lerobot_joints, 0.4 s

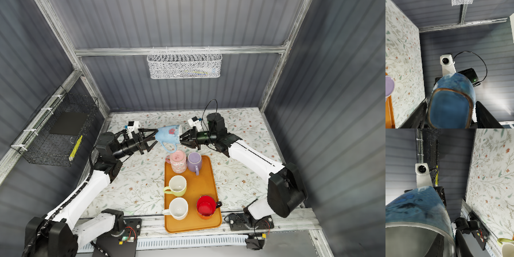R joints 29 83 62 -1 -53 66, 284 11 281, 9 97 -23, 6 -24 -97, 11. L joints -13 61 40 22 50 -84, 292 109 314, 47 -88 0, -9 -5 99, 57. Camera -142 -37 874, 64 -2 -77, -4 -100 -1
{"right_j1.pos": 29.0, "right_j2.pos": 83.2, "right_j3.pos": 62.3, "right_j4.pos": -1.4, "right_j5.pos": -52.6, "right_j6.pos": 66.4, "right_grip.pos": 12, "left_j1.pos": -12.5, "left_j2.pos": 61.3, "left_j3.pos": 39.5, "left_j4.pos": 22.1, "left_j5.pos": 49.8, "left_j6.pos": -84.1, "left_grip.pos": 62}

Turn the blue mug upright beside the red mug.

{"right_j1.pos": 31.7, "right_j2.pos": 79.5, "right_j3.pos": 73.2, "right_j4.pos": -38.6, "right_j5.pos": -36.0, "right_j6.pos": 32.5, "right_grip.pos": 0, "left_j1.pos": -18.6, "left_j2.pos": 76.3, "left_j3.pos": 63.1, "left_j4.pos": -25.9, "left_j5.pos": 26.5, "left_j6.pos": -90.3, "left_grip.pos": 55}
